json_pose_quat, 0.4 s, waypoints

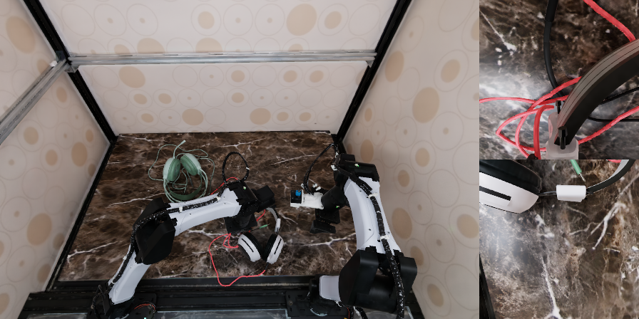R 214 -294 177, 4 30 -95, 99 -17 -1, 93. L 228 -56 65, 11 9 -99, 29 -96 -5, 19. Camera -130 -54 880, 64 -1 -77, -2 -100 0
{"right": {"position": [0.214, -0.294, 0.177], "rotation": [0.103, -0.755, -0.638, -0.112], "gripper": 0.093}, "left": {"position": [0.228, -0.056, 0.065], "rotation": [0.036, -0.987, -0.144, -0.060], "gripper": 0.019}}

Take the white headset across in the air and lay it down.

{"right": {"gripper": 0.094}, "left": {"position": [0.222, -0.047, 0.038], "rotation": [0.065, -0.987, -0.141, -0.045], "gripper": 0.000}}
